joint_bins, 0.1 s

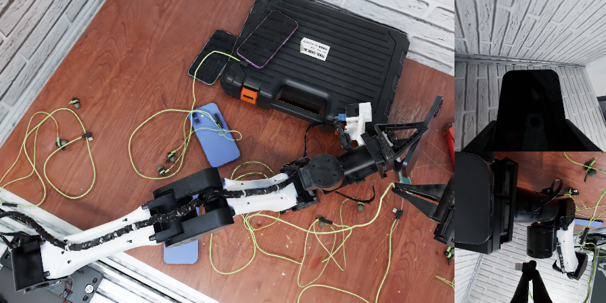R joints -7 103 90 -70 -56 76, 370 -211 211, 17 81 -57, -95 -1 -30, 7. L joints -48 168 128 64 -4 -100, 497 -226 165, 67 -62 40, -14 42 89, 72. Camera 149 1 758, 28 12 -95, 42 -91 1

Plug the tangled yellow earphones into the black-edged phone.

128 128 127 129 128 128 0 128 125 131 133 126 128 83
